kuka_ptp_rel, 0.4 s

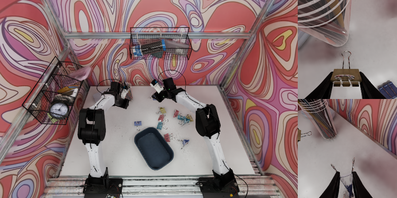R joints 26 138 117 -23 -19 -16, 550 18 106, 49 58 -66, 76 -65 -1, 25. L joints -5 117 89 -33 8 15, 495 235 79, 46 -19 -87, -37 -93 1, 49. Camera -124 63 884, 64 0 -77, -1 -100 0

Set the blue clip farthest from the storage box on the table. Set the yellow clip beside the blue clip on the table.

R: PTP_REL {A1 0.06, A2 0.42, A3 0.13, A4 0.10, A5 -0.08, A6 -0.01}
R: GRIP(6.5)
L: PTP_REL {A1 -0.27, A2 0.37, A3 0.10, A4 0.03, A5 -0.22, A6 -0.34}
L: GRIP(33.6)
